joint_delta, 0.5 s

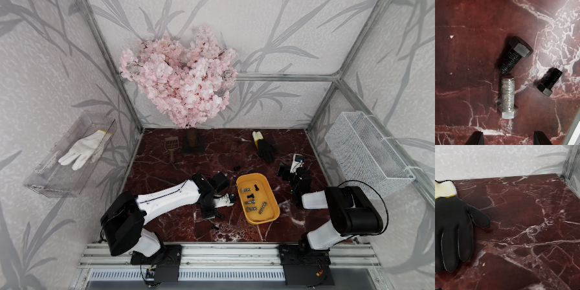R joints 2 91 20 52 11 2, 385 -326 103, 93 -17 -34, -17 -99 2, 92. L joints -52 86 58 -57 3 25, 156 86 95, 1 -10 -99, -98 -21 1, 35. Camera -115 61 880, 63 -1 -77, 0 -100 1

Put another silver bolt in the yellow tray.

L513480430570511519501
